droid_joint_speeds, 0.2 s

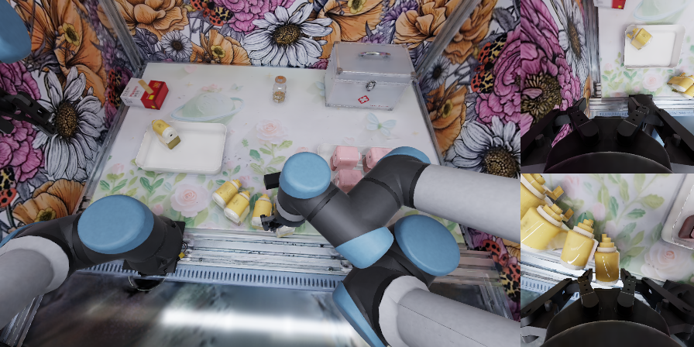R joints -134 -116 154 -128 -90 29, 61 -48 70, 0 1 -100, 28 -96 -1, 56. L joints -160 -130 124 -84 -90 20, 160 503 290, 0 0 -100, -1 -100 0, 85. Camera -120 10 689, 47 3 -88, 7 -100 0

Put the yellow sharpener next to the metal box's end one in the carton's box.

[0.00, 0.00, 0.00, 0.01, 0.00, 0.00, 0.39, 0.00, 0.00, 0.00, 0.00, 0.00, 0.00, 0.00]
